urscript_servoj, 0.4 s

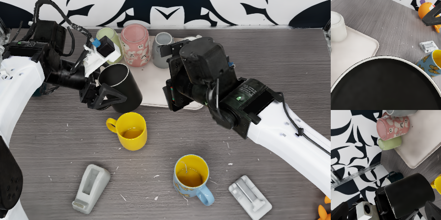R joints 41 96 89 -26 4 104, 390 13 285, 67 49 -56, -56 -16 -81, 93. L joints -5 111 95 -59 56 55, 393 126 205, 6 -84 -54, -94 -24 26, 81. Camera 1 19 860, 45 -1 -89, -1 -100 0
servoj([0.7113, 1.6816, 1.5447, -0.4573, 0.0631, 1.8137]) # right
rq_move(2) # right
servoj([-0.0849, 1.9334, 1.6550, -1.0300, 0.9695, 0.9644]) # left
rq_move(34) # left

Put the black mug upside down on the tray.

rq_move(0) # right
servoj([-0.0506, 2.1013, 1.8278, -0.9728, 0.8144, 0.9649]) # left
rq_move(77) # left
